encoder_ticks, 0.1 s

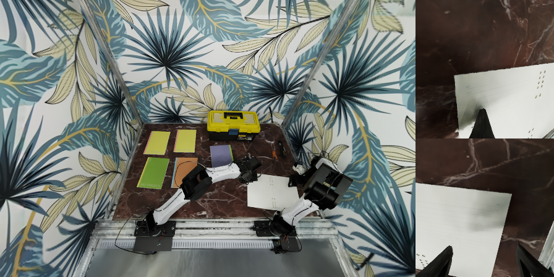R joints -43 100 63 -60 -5 -39, 211 -476 35, -3 14 -99, -6 -99 -14, 79. L joints -63 141 116 -35 5 -60, 260 -228 16, 14 -48 -87, -11 -88 46, 0. Camera -137 46 906, 63 -1 -78, 0 -100 1
1564,3184,2765,1370,1992,1603,79,1334,3657,3371,1647,2103,1369,0

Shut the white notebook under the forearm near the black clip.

1559,3195,2743,1414,1983,1578,80,1338,3657,3372,1628,2119,1377,0
